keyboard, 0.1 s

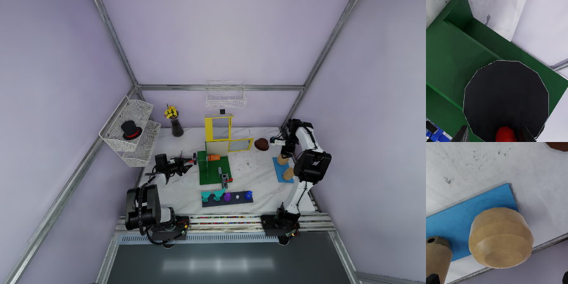R 486 754 525, 8 100 4, 43 -7 90, 92. L -139 760 440, 78 33 53, -5 -81 58, 39. Camera 892, 1 78 62, 100 -1 0

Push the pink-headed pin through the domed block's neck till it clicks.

R> d4 f2 l1
